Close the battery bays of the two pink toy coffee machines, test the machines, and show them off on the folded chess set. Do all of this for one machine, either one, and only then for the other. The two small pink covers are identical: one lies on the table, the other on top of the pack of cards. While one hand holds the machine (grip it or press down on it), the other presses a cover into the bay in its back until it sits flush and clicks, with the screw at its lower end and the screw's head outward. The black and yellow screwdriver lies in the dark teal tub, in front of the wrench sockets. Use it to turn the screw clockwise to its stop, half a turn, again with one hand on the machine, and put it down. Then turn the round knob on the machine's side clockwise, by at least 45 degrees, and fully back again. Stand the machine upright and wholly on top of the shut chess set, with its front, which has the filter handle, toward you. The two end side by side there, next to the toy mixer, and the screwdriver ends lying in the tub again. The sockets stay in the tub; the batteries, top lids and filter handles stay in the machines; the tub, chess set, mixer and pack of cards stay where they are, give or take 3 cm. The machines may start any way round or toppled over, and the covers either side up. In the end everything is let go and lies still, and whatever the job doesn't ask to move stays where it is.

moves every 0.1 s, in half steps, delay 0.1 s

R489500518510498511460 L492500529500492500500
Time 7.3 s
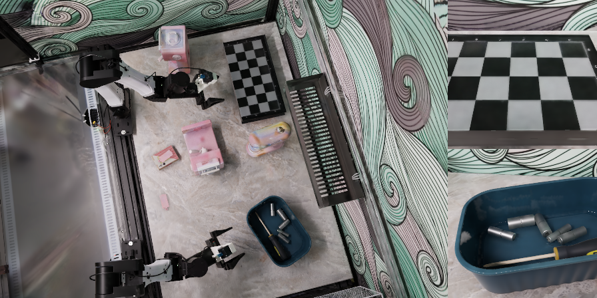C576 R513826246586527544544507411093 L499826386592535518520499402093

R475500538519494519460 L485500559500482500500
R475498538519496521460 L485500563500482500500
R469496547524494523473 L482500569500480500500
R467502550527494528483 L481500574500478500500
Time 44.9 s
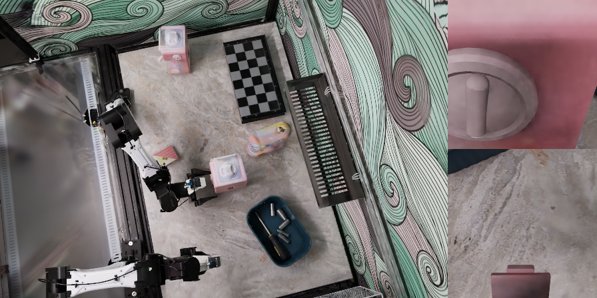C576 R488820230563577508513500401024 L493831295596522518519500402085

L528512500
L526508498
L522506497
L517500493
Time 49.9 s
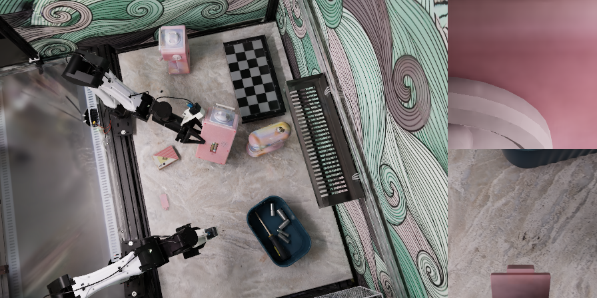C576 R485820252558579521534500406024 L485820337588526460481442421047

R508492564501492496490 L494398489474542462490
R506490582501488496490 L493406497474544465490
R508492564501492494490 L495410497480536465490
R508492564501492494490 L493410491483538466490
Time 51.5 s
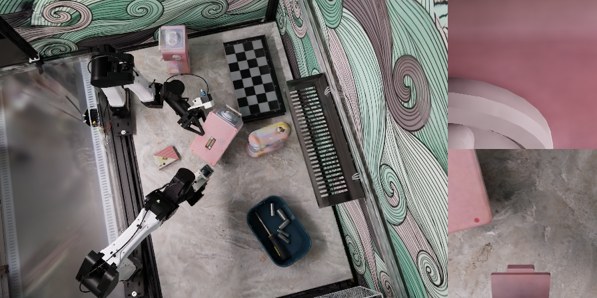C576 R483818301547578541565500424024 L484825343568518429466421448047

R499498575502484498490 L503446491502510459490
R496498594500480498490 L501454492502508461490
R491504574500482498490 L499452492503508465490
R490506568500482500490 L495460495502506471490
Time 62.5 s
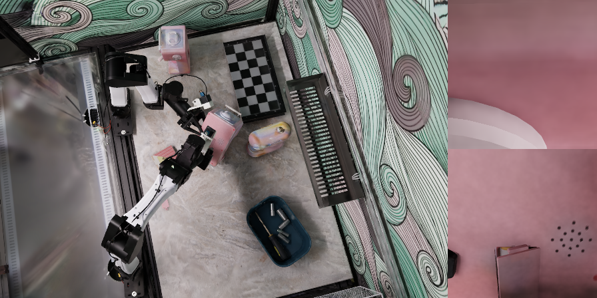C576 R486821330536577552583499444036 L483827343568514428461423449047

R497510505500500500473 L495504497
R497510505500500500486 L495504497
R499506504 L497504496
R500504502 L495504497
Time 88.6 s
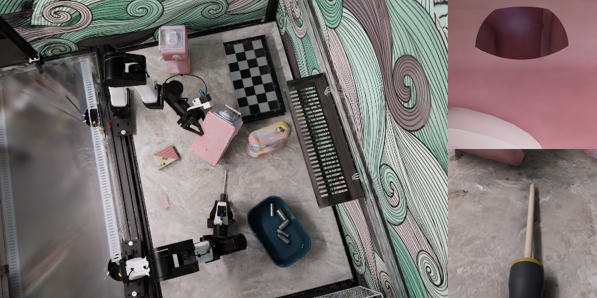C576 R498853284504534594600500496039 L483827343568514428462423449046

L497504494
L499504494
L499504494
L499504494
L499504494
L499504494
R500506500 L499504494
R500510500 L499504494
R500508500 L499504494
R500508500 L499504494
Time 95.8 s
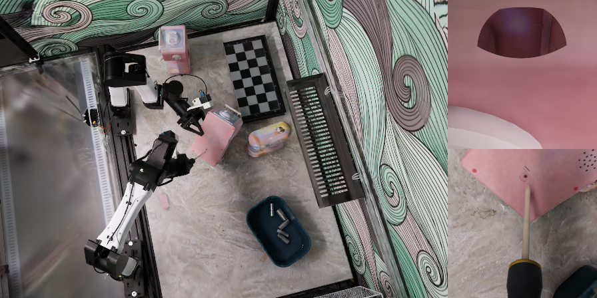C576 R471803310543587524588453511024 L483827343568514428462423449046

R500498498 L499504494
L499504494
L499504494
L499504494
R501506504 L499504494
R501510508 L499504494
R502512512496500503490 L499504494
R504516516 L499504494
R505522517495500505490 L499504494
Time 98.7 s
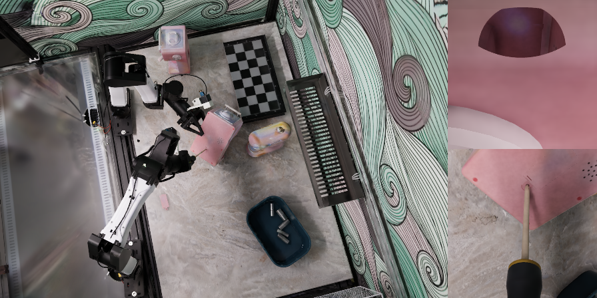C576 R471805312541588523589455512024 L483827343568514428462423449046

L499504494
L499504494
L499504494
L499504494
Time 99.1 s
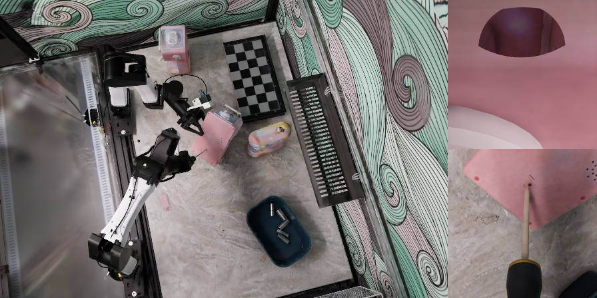C576 R471806312541588523589455512024 L483827343568514428462423449046

L499504494
L499504494
R502500500 L499504494
L499504494
R504500501 L499504494
R504502501 L499504494
R504502501 L499504494
R504500501 L499504494
R504502501 L499504494
R504500501 L499504494
R504500501 L499504494
R504502501 L499504494
L499504494
L499504494
L499504494
R500496500 L499504494
R496492501 L499504494
R496492501 L499504494
R498492498 L499504494
R500492498 L499504494
R500492498 L499504494
R500492498 L499504494
R500492498 L499504494
R500492498 L499504494
R498494498 L499504494
R498492498 L499504494
R500494498 L499504494
R500494498 L499504494
R499496496 L499504494
R497498496 L499504494
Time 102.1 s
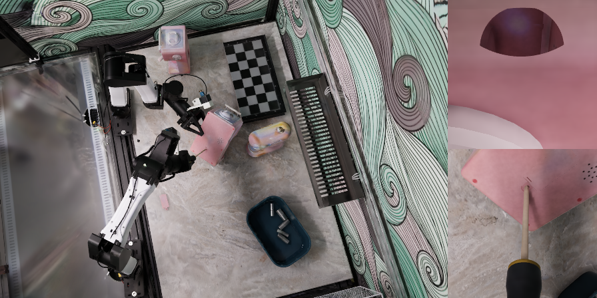C576 R472805313542588523589455511024 L483827343568514428462423449046

R497498496 L499504494
R497498496 L499504494
L499504494
L499504494
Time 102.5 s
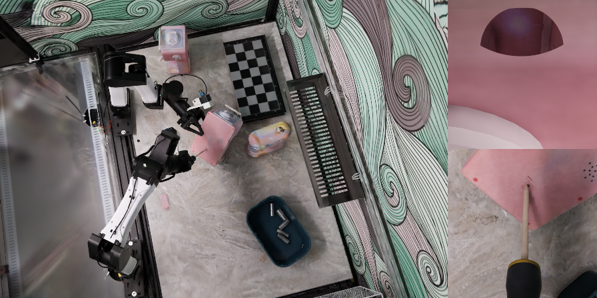C576 R471805312541588523589455512024 L483827343568514428461423449046

L499504494
L499504494
R502498500 L499504494
R504500501 L499504494
L499504494
L499504494
L499504494
L499504494
L499504494
L499504494
L499504494
L499504494
L499504494
R504502501 L499504494
R504502501 L499504494
R504504501 L499504494
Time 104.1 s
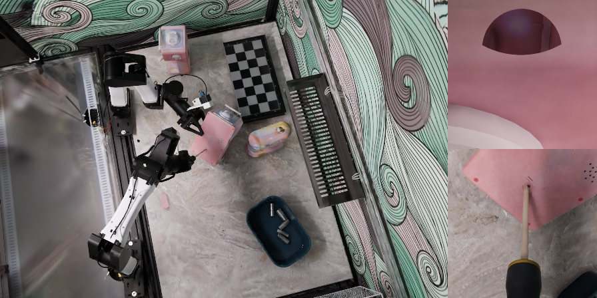C576 R471805313541588523589455512024 L483827343567514428461423449046

R504504501 L499504494
R504504499 L499504494
R504504499 L499504494
R504504499 L499504494
R504504499 L499504494
R502504500 L499504494
R502504500 L499504494
R500504500 L499504494
R500504500 L499504494
R500504500 L499504494
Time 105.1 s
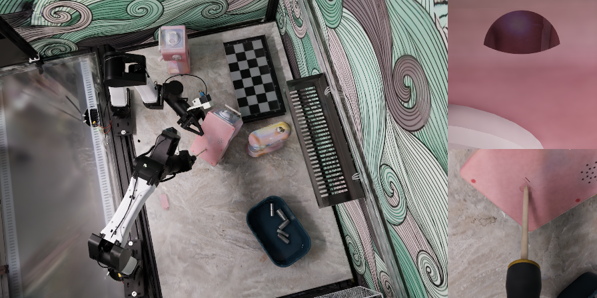C576 R472805313541588524589455512024 L483827343568514428462423449046

R500504500 L499504494
L499504494
L499504494
L499504494
R502504500 L499504494
R502504500 L499504494
R502506500 L499504494
R504506499 L499504494
R502506500 L499504494
R502506500 L499504494
R502506500 L499504494
R502506500 L499504494
R502506500 L499504494
R502506500 L499504494
R502506500 L499504494
R502506500 L499504494
R502506500 L499504494
R502506498 L497504494
R500506498 L497504494
R497500496 L497504494
R493494495 L497504494
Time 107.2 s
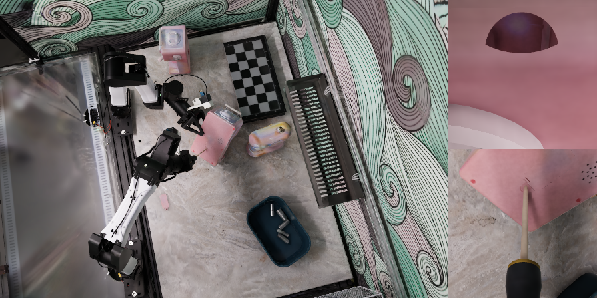C576 R472805313541588524589455512024 L483827343568514428462423449046

R495494495 L497504494
R495494495 L497504494
R495494495 L497504494
R495494495 L497504494
R495494495 L497504494
R495494495 L497504494
R495494495 L497504494
R495494495 L497504494
R491488493 L497504494
R489484492 L497504494
R489484492 L497504494
R489484492 L497504494
R489484492 L497504494
R489484492 L497504494
R493484491 L497504494
R495482495 L497504494
R498484498 L497504494
R498486498 L497504494
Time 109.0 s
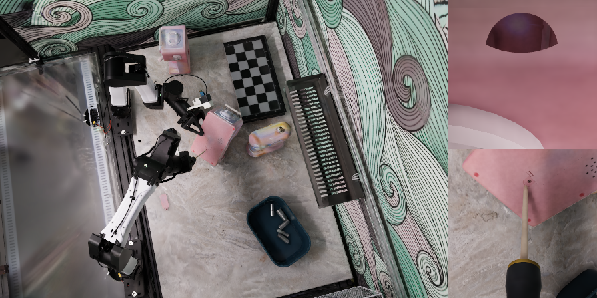C576 R472805312541589522589456512024 L483827343568514428462423449046

R498490498 L497504494
R498490500 L497504494
R498492500 L497504494
R500494502 L497504494
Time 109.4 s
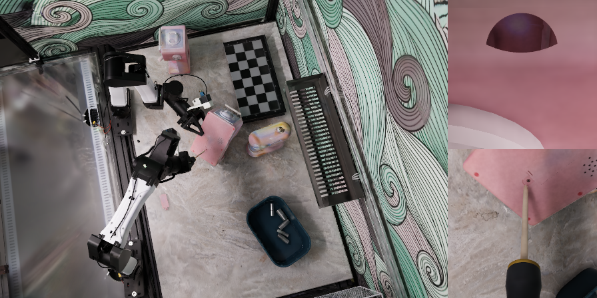C576 R471804311541588523589456512024 L483827343568514428462423449046

L497504494
L497504494
L497504494
L497504494
R502504502 L497504494
R505508503 L497504494
R507510503 L497504494
R509514505 L497504494
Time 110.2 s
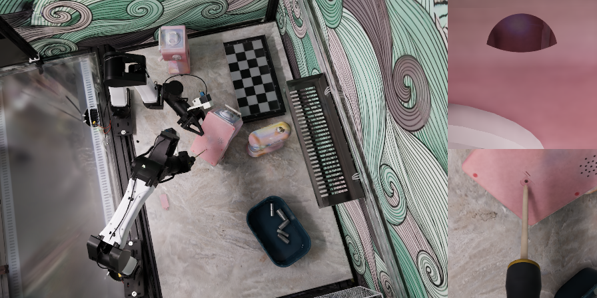C576 R471803312541588523589455512024 L483827343568514428462423449046

R509514503 L497504494
R507516503 L497504494
R504516501 L497504494
R504516499 L497504494
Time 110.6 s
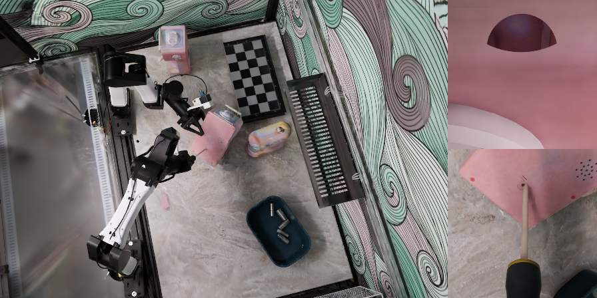C576 R472803312542588524588455511024 L483827343568514428462423449046

R504518499 L497504494
R504518499 L497504494
R502518500 L497504494
R500516498 L497504494
R502512500 L497504494
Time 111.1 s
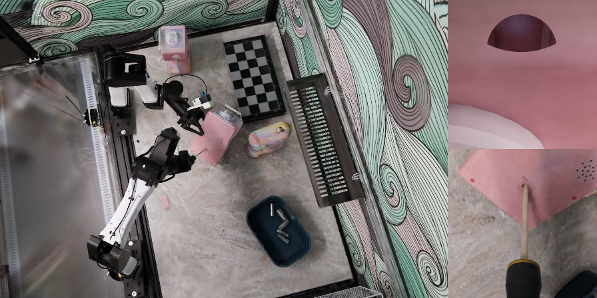C576 R472804312542588524588455511024 L483827343568514428462423449046

R502508500 L497504494
R502506500 L497504494
R500506500 L497504494
R500506500 L497504494
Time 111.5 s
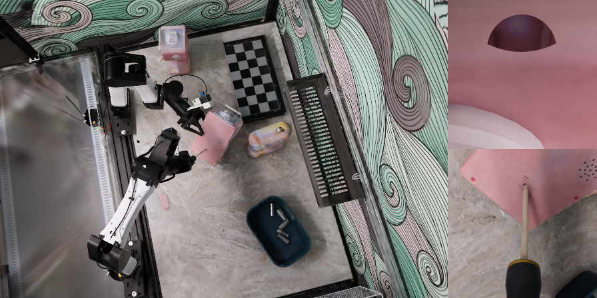C576 R472804312542588524588455512024 L483827343568514428462423449046

R500506500 L497504494
L497504494
L497504494
L497504494
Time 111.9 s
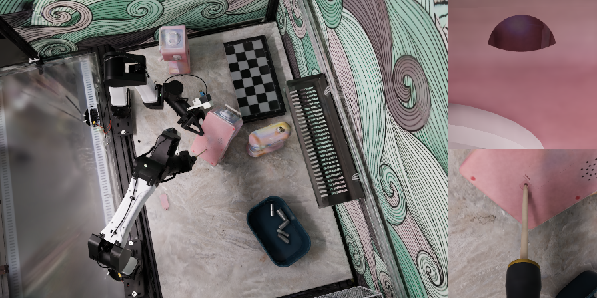C576 R472805312541588523589455512024 L483827343568514428462423449046

L497504494
R500502502 L497504494
R500504502 L497504494
L497504494
L497504494
L497504494
L497504494
L497504494
L497504494
L497504494
L497504494
L497504494
R502502500 L497504494
L497504494
R504504499 L497504494
L497504494
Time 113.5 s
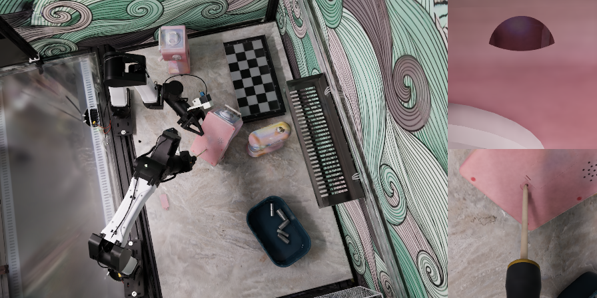C576 R472806312541588523589455512024 L483827343568514428462423449046

L497504494
L497504494
L497504494
L497504494
L497504494
L497504494
L497504494
R502504502 L497504494
R505508503 L497504494
R505508503493488491490 L497504494
R505508503487476484490 L497504494
R503508504482464476490 L497504494
R503506504479460471490 L497504494
R503506504477458467490 L497504492
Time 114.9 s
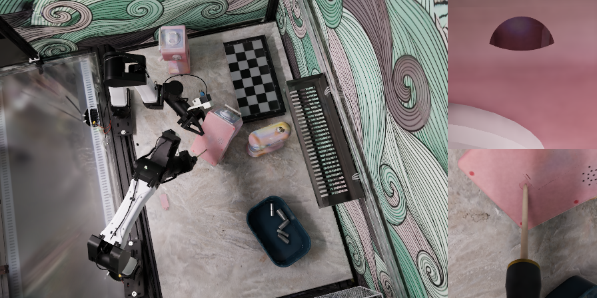C576 R473806312545586525582449526024 L483827343568514428463422449046

R503506506475456467490 L497504492
R503504506475456467490 L497502492
R503504506475454467490 L497502492
R503504504475454467490 L497502492
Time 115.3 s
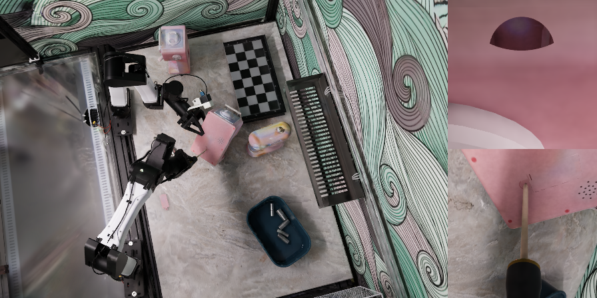C576 R473806312552581527566442547024 L483827343568514428463422449046

R503504506475454467490 L495504493
R501504506475454467490 L497502492
R501504506475454467490 L497502492
R501504506475454467490 L495502493
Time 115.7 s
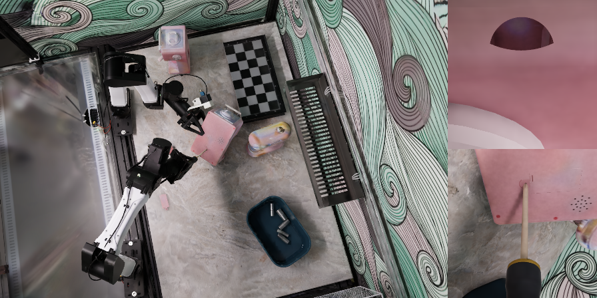C576 R473806312557576530548439563024 L483827343568514428463422449046

R501504506475454467490 L495502493
R499504506475454467490 L495502493
R499504506475454467490 L495502493
R497500505480468477490 L495502493
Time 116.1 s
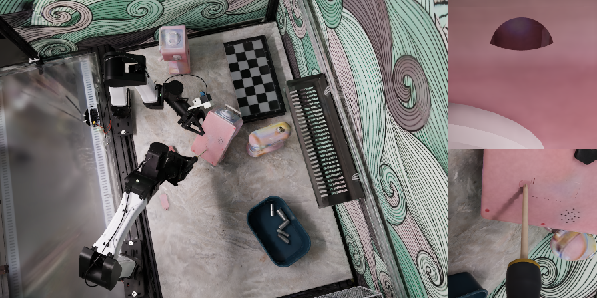C576 R473807312561570536523440577024 L483827343568514428463422449046

R497500505486478486490 L495502493
R497500505491488493490 L495502493
R496502503495494497490 L495502493
R492502503503508506490 L495502493
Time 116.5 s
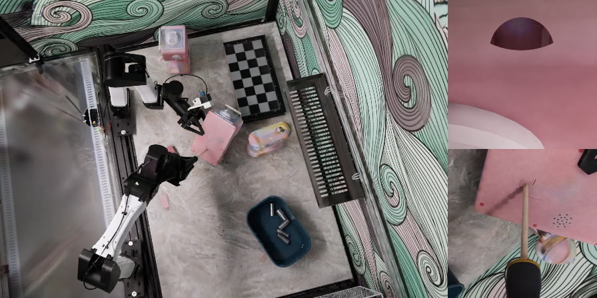C576 R474806312562568539510444582024 L483827343568514428464422449046

R492502503511522517490 L495502493
R494502503516534524490 L495502493
R496502501519542530490 L495502493
R496504501514534524490 L495502493
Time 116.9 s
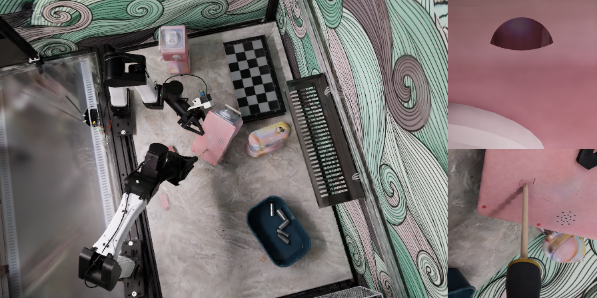C576 R474806312561571535524441577024 L483827343568514428464422449046

R494504501510522515490 L495502493
R492504503505512509490 L495502493
R492502503503508506490 L495502493
R494502503501506504490 L495502493
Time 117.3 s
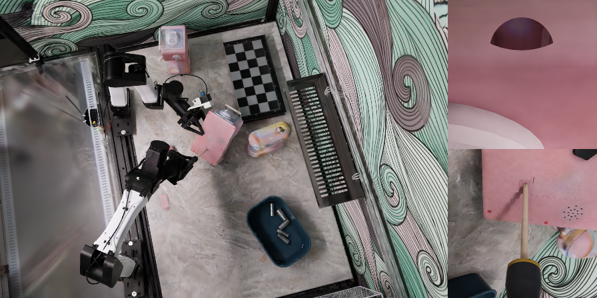C576 R474806312560573533532440573024 L483827343568514428464422449046

R494502503 L495502493
L495502493
L495502493
L495502493
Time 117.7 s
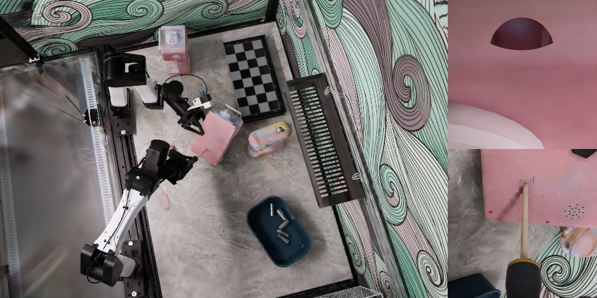C576 R474806312560573532535440572024 L483827343568514428464422449046

L495502493
L495502493
L495502493
L495502493
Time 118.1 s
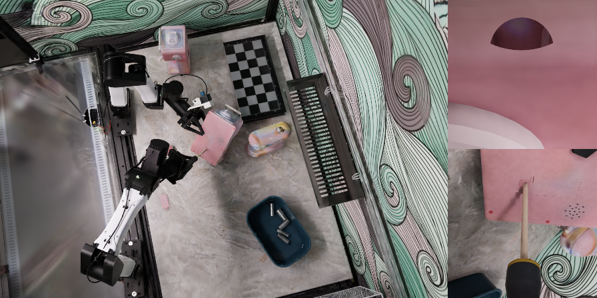C576 R473806312560573532536440572024 L483827343568514428464422449046

R498502500505512509490 L495502493
R498502500511524519490 L495502493
R498504498518534526490 L495502493
R499504496521540529490 L495502493
R497504496523544531490 L495502493
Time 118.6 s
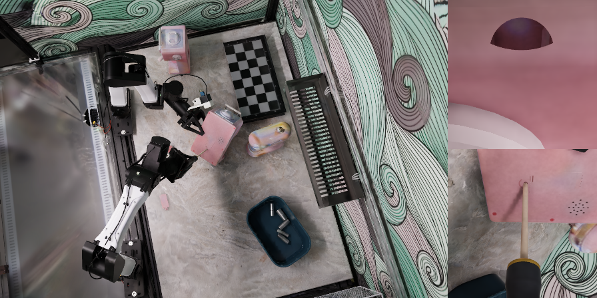C576 R473806313558576527549440563024 L483827343568514428464422449046

R496504499525546533490 L495502493
R498506498526548535490 L495502493
R497506496528548536490 L495502493
R497506496526548537490 L495502493
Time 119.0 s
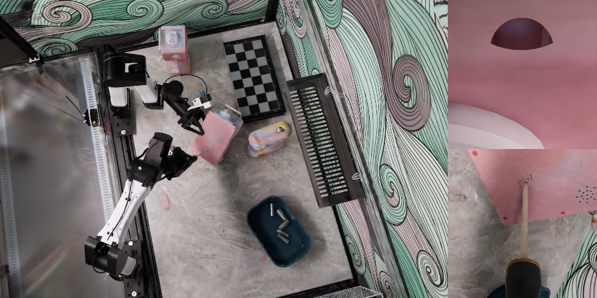C576 R473806313553582523569443545024 L483827343568514428464422449046

R498506498526546535490 L495502493
R498506498526546535490 L495502493
R498506498526546535490 L495502493
R496506499526546535490 L495502493
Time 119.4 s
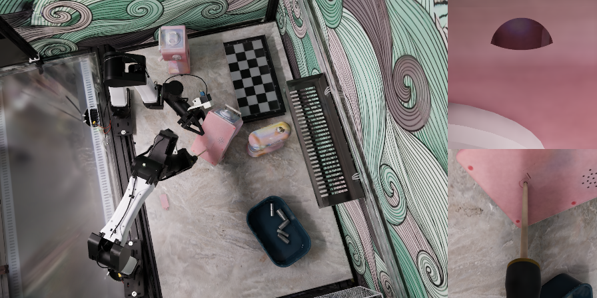C576 R473806313545587521584451521024 L483827343568514428464422449046

R496506501526546535490 L495502493
R496506501524548535490 L495502493
R496506501524548535490 L495502493
R496504501524546535490 L495502493
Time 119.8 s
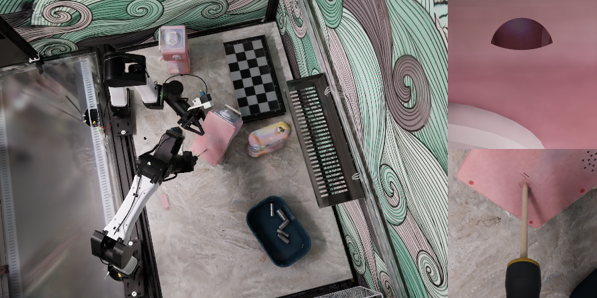C576 R473806313537590521593463496024 L483827343568514428463422449046

R496504499523546533490 L495502493
R496504501523546533490 L495502493
R496504501523546533490 L495502493
R496502501523546533490 L495502493
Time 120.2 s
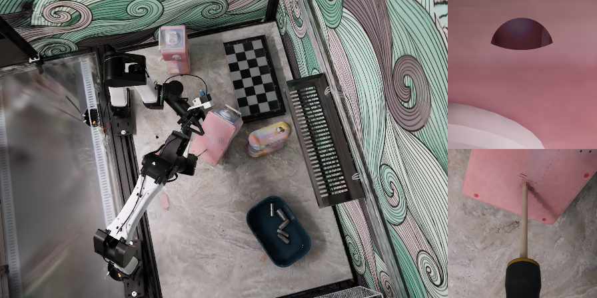C576 R473806313529593524593479472024 L483827343568514428463422449046

R496502501523546533490 L495502493
R496502501523546533490 L495502493
R496502503521544533490 L497502492
R498502502522544535490 L497502492
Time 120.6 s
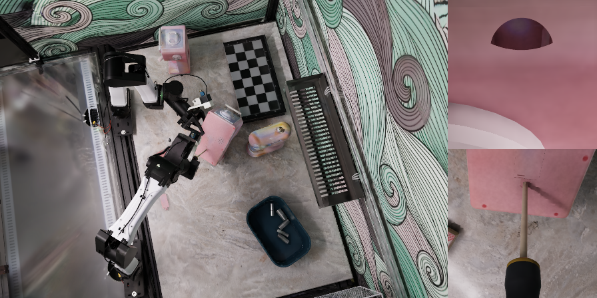C576 R473806313521594529586496450024 L483827343568514428463422449046

R498502502524544535490 L497502492
R496502503523546533490 L495504493
R496502503523546533490 L495502493
R496502503523546531490 L495502493
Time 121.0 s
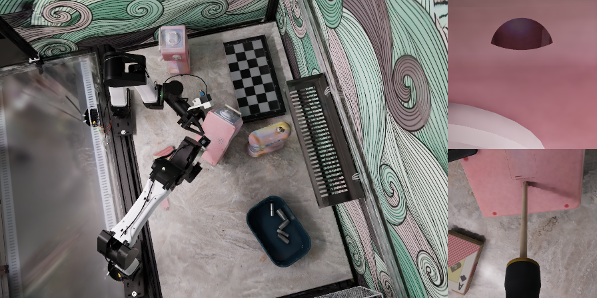C576 R473806313513593534572515432024 L483827343568514428463422449046

R496502501523544533490 L497502492
R496502501523544533490 L497502492
R496502503523544531490 L495502493
R496502503523544531490 L497502492
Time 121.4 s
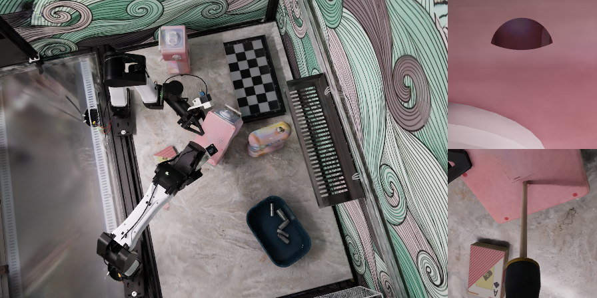C576 R473806313508591542552532421024 L483827343568514428463422449046

R496502503523544531490 L497502492
R498502502523546533490 L497502492
R498502502523546533490 L497502492
R498502502521546531490 L497502492
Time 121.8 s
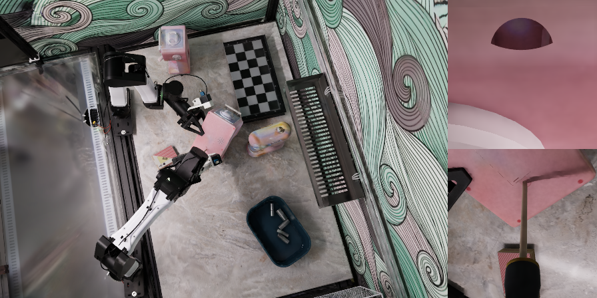C576 R473806313505587550527547416024 L483827343568514428463422449046

R498502502521544531490 L497502492
R498502502521544531490 L497502492
R498502500521544531490 L497502492
R498502500515532522490 L497502492
